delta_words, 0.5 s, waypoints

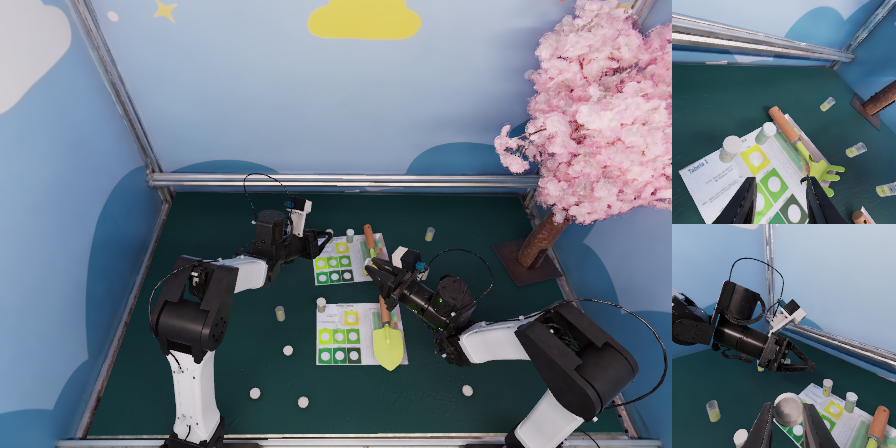R 91 697 472, -76 -5 65, 65 2 76, 21. L -23 777 620, 70 36 62, 71 -47 -53, 36. Camera 895, 1 76 65, 100 -1 0

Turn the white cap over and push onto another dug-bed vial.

R left 16 up 40 away 10 tipaway 5 tipleft 5 close 13 L right 10 up 90 near 80 tipnear 35 cw 6 tipright 43 open 1
